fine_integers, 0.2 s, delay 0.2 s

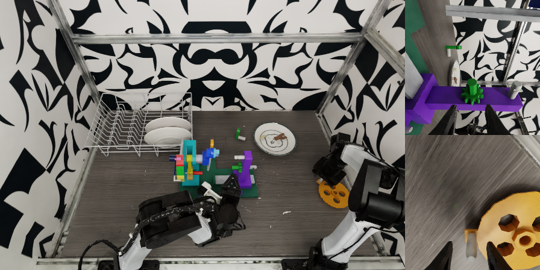R 326 -432 42, 11 -10 -99, -77 -63 -2, 40. L 280 -52 123, 97 -25 -2, 2 0 100, 32. Camera -125 73 887, 63 -2 -78, -1 -100 1
32620,-43182,4243,27908,-13211,2189,4042,27973,-5172,12269,13310,10417,10120,3248

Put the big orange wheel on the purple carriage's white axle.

32548,-43391,3327,27943,-13118,1826,3946,27978,-5184,12285,13312,10412,10109,3284
